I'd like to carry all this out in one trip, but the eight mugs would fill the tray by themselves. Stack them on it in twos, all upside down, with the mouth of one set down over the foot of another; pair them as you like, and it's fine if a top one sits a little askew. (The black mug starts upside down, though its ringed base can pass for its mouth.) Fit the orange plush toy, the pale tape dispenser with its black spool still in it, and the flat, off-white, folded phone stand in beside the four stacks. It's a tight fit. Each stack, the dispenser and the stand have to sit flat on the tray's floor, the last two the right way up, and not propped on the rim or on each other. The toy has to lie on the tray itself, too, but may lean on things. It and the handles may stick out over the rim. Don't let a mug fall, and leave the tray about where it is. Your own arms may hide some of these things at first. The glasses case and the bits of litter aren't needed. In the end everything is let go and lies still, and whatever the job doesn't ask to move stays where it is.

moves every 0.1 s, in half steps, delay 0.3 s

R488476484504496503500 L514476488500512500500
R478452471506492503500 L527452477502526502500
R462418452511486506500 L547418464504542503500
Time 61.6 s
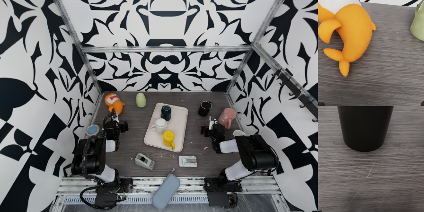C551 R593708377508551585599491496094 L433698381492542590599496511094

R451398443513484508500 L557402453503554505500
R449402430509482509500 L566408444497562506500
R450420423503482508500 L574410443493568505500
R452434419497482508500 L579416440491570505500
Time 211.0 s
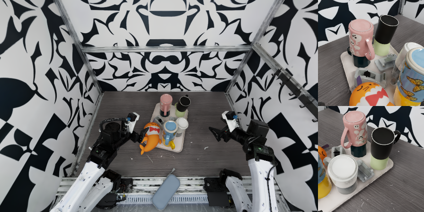C551 R577649345446539574579494561093 L481650347558530576579501439093

R496526497489496507500
R498522500489498505500
R500514502492500503500
R500508502
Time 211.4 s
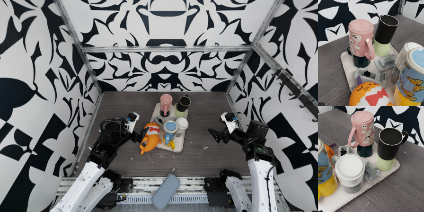C551 R576650344442539572576495564093 L481650347558530576579501439093

hold
hold
hold
hold
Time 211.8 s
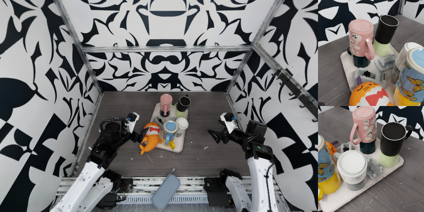C551 R576652344441540570576499565093 L481650347558530576579501439093

hold
hold
hold
hold
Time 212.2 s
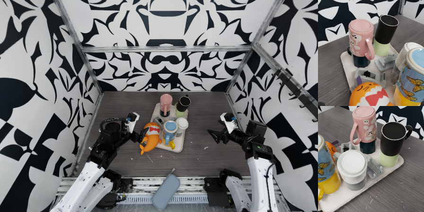C551 R576652344441541570576499565093 L481650347558530576579501439093

hold
hold
hold
hold
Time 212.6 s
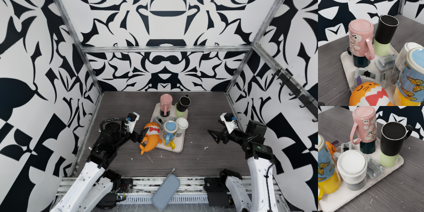C551 R576652344441541570576499565093 L481650347558530576579501439093

hold
hold
hold
hold
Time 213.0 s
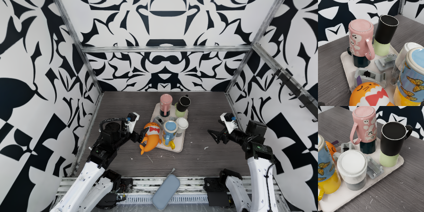C551 R576652344441541570576499565093 L481650347558530576579501439093

done
